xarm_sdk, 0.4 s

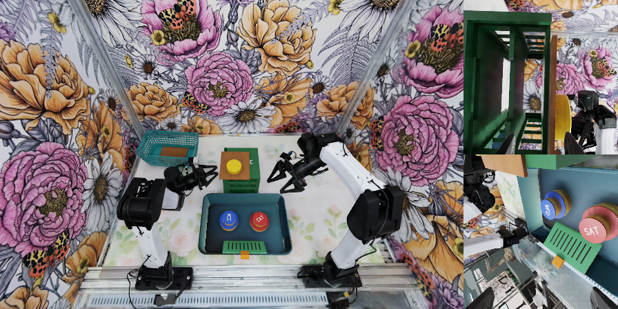R 259 -112 236, -21 75 -62, -11 -65 -75, 82. L 380 127 159, 44 -90 -1, 2 0 100, 42. Camera -133 47 886, 64 1 -77, -1 -100 -2
right.set_servo_cartesian([258.7, -112.3, 235.9, -129.9, 13.0, 5.2])
right.set_gripper_position(744)
left.set_servo_cartesian([379.9, 126.6, 158.8, 90.7, 1.1, 26.0])
left.set_gripper_position(384)

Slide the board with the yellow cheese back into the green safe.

right.set_servo_cartesian([258.7, -112.4, 235.8, -129.9, 13.0, 5.2])
right.set_gripper_position(747)
left.set_servo_cartesian([392.9, 109.9, 169.1, 89.9, -0.8, 27.1])
left.set_gripper_position(381)
